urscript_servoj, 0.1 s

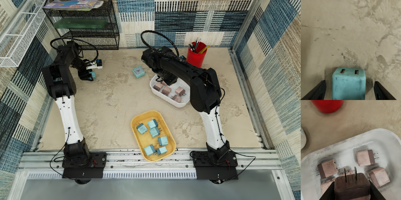R joints 38 123 111 -78 33 95, 386 -124 128, 31 -43 -85, -83 -55 -3, 43. L joints 11 142 123 -63 15 87, 508 362 23, 17 -22 -96, -96 -24 -11, 69. Camera -184 -19 860, 52 1 -86, -1 -100 -2
servoj([0.6637, 2.1495, 1.9454, -1.3683, 0.5691, 1.6532]) # right
rq_move(135) # right
servoj([0.1976, 2.4697, 2.1405, -1.1031, 0.2542, 1.5215]) # left
rq_move(63) # left

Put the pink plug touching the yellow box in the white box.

servoj([0.6088, 2.2698, 1.8762, -1.1889, 0.6223, 1.6328]) # right
rq_move(255) # right
rq_move(62) # left
